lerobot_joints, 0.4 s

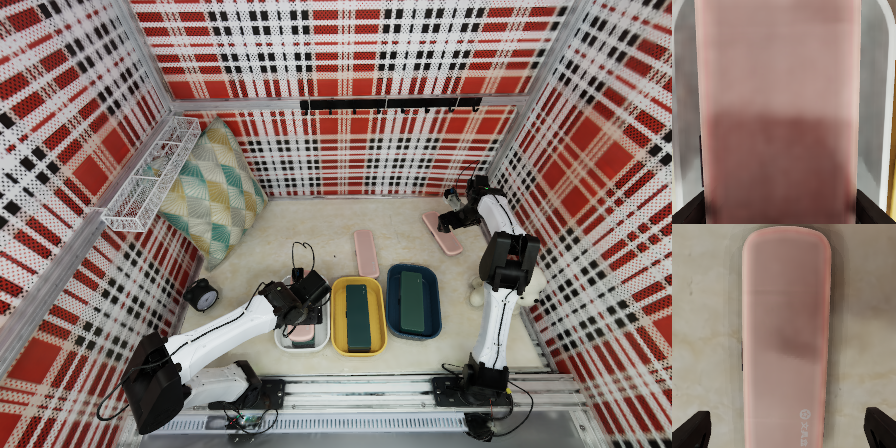R joints -11 135 121 -59 -10 -28, 528 -376 82, 32 11 -94, 30 -95 0, 87. L joints -47 69 47 -55 -15 -48, 190 160 109, 34 1 -94, 3 -100 0, 74. Camera -118 54 888, 64 0 -77, -1 -100 -1
{"right_j1.pos": -10.6, "right_j2.pos": 135.0, "right_j3.pos": 121.5, "right_j4.pos": -58.8, "right_j5.pos": -9.9, "right_j6.pos": -27.8, "right_grip.pos": 99, "left_j1.pos": -47.5, "left_j2.pos": 69.3, "left_j3.pos": 47.4, "left_j4.pos": -54.5, "left_j5.pos": -15.2, "left_j6.pos": -47.8, "left_grip.pos": 85}

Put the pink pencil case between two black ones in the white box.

{"right_j1.pos": -10.5, "right_j2.pos": 134.4, "right_j3.pos": 118.2, "right_j4.pos": -55.7, "right_j5.pos": -9.6, "right_j6.pos": -27.1, "right_grip.pos": 99, "left_j1.pos": -47.6, "left_j2.pos": 69.3, "left_j3.pos": 45.8, "left_j4.pos": -52.6, "left_j5.pos": -15.2, "left_j6.pos": -47.8, "left_grip.pos": 66}
